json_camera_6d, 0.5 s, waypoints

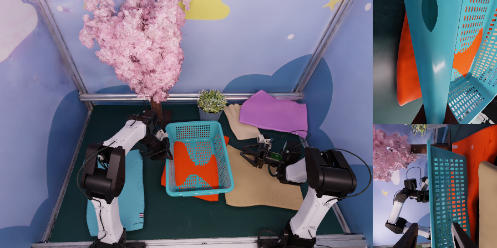R 250 116 907, -92 -26 28, 3 67 74, 46. L -72 147 897, 54 61 58, 84 -39 -37, 13. Camera 885, 2 -64 -77
{"right": {"position": [0.250, 0.116, 0.907], "rotation": [0.382, -0.693, 0.611, 0.034, 0.672, 0.740], "gripper": 0.046}, "left": {"position": [-0.072, 0.147, 0.897], "rotation": [-0.003, -0.691, 0.723, 0.842, -0.392, -0.371], "gripper": 0.013}}

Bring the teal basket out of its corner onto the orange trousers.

{"right": {"position": [0.246, 0.116, 0.902], "rotation": [0.353, -0.703, 0.617, 0.018, 0.665, 0.747], "gripper": 0.046}, "left": {"position": [-0.067, 0.160, 0.891], "rotation": [0.040, -0.670, 0.741, 0.853, -0.364, -0.375], "gripper": 0.000}}
